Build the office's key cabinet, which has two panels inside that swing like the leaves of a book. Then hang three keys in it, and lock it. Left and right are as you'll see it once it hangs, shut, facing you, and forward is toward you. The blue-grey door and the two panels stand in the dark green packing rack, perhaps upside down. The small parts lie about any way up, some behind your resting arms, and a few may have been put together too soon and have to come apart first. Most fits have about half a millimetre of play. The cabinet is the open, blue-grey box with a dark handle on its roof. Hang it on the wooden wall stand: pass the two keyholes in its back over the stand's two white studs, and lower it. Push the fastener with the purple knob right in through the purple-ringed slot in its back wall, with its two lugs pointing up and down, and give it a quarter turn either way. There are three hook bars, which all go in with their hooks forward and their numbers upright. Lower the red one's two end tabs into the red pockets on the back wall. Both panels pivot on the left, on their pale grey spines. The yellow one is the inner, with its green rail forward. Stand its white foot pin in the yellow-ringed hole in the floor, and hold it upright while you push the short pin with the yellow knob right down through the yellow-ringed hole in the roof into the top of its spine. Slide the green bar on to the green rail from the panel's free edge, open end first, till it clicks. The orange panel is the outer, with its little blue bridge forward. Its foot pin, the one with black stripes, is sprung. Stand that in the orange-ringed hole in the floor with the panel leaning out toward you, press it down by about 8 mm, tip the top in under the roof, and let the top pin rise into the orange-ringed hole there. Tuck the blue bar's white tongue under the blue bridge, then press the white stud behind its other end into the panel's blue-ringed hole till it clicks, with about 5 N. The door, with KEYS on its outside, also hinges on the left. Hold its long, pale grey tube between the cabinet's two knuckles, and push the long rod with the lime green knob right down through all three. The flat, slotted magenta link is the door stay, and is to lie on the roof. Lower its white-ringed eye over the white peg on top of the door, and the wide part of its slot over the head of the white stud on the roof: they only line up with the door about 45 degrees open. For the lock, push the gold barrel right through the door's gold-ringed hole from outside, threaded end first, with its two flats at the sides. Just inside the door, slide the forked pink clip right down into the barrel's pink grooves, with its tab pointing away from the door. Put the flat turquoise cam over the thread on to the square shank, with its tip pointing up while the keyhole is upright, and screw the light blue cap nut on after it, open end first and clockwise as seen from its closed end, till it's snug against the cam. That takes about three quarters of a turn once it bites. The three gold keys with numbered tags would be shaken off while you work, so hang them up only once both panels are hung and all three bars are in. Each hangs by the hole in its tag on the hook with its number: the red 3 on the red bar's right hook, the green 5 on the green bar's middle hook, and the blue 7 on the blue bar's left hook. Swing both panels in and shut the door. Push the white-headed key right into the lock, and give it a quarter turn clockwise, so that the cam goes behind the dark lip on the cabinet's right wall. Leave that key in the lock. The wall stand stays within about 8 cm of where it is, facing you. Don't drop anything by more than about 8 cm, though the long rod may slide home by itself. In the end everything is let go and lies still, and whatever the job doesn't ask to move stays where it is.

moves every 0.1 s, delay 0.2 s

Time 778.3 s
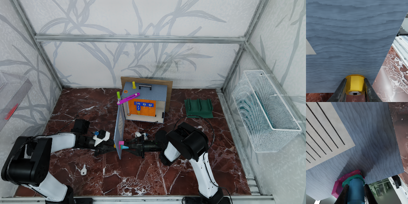C550 R472699345400498497500589454022 L464698345596530500500502400027

R498501491502496500500
R497500487503494500500
R498500487503494500500 L500500500497499500490
R499500489503495500500
R499500490503495500500
R499500491502496500500
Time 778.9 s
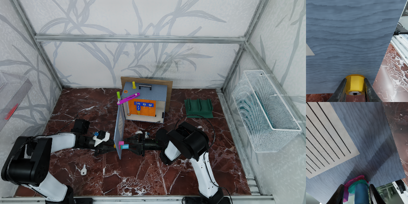C550 R472699348400499503497588452037 L464698345596530500499503400027

R499500493501497500500
R499500495
R500500497
hold
hold
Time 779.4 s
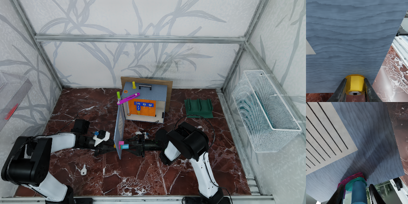C550 R472699346400498499499589454037 L464698345596530500500501400027

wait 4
R507499500503500501500 L500500500500501500526
R513499498505500501500 L500500500500501500526
R518502497509500499500 L500500500501500500522
R519504498512499497500 L500501502
R523499502518500497500 L500501503
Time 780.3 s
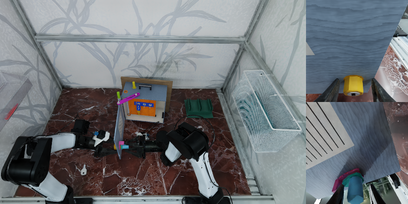C550 R474701344400500498501589455037 L464698344596529499499500400051

R526497504522500496500 L499501502
R527498509524502496500 L499501502
R526499513525504497500
R524502515525505497500
R523504514525505496500
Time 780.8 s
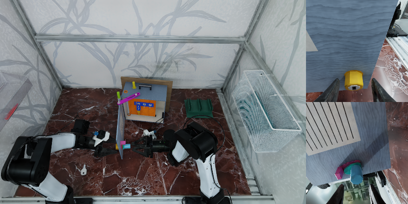C550 R484699346400503501502598480037 L464698344596529500499501400051

R522502515526504496500
R521500515526504496500
R521501515526504496500
R521502513526504496500
R521502513525504496500
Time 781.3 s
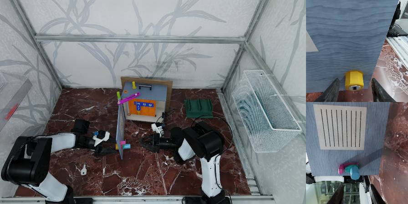C550 R492700352401505509506599511037 L464698345596529500499501400051

R521501513526504495500
R521500513526504495500
R520500513526504494500
R520501512525504494500
R521501512525504494500
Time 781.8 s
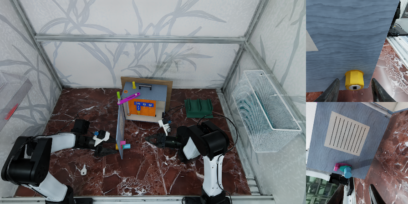C550 R500701357402506517513590541037 L464698345596529500499501400051

R521502512525504493500 L503499503500498500500
R521501512525504493500 L506498506500496500500
R521501511525504492500 L507498506500495499500
R521501511524504492500 L508498507500494499500
R521500511524504491500 L508498507500494499500
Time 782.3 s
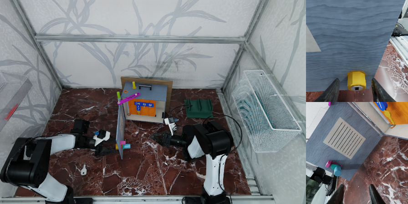C550 R508701361404507526523572565037 L465698345596529503502502400051

R521501511524504491500 L509497507501493499500
R521501510523504491500 L509496508501493499500
R522502510522504490500 L509496508501492499500
R522502510522504490500 L510496510501491499500
R522502509522504489500 L510496510501490499500
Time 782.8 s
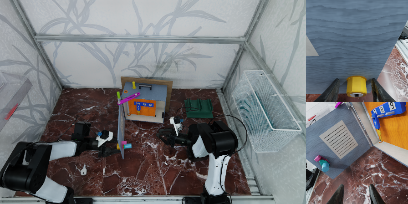C550 R516701366406508534534546582037 L468698346595529509509501400051

R521503509522504489500 L512495511502488499500
R521503508522504489500 L512494512502487499500
R521502509521504488500 L514493514503485499500
R522502509521504488500 L515493516503483498500
R522502509521504487500 L516493517503482498500
